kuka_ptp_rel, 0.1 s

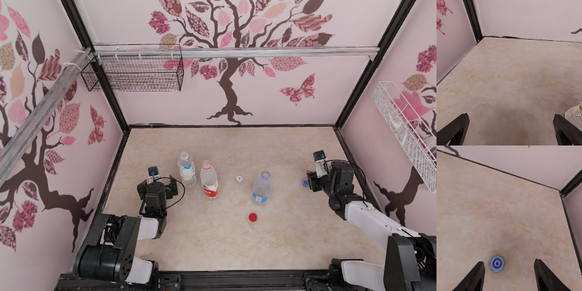R joints 0 71 31 8 1 -17, 363 -309 130, 85 -2 -53, 13 -96 25, 57. L joints -7 83 15 46 -19 -5, 355 318 93, 91 22 -34, 22 -97 -5, 93. Camera -137 74 874, 65 0 -76, -1 -100 -1

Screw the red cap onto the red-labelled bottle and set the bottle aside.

R: PTP_REL {A1 -0.58, A2 -0.65, A3 1.80, A4 -3.96, A5 -1.90, A6 -3.78}
R: GRIP(56.2)
L: PTP_REL {A1 -2.11, A2 -2.21, A3 -0.64, A4 -1.98, A5 -2.16, A6 -0.91}
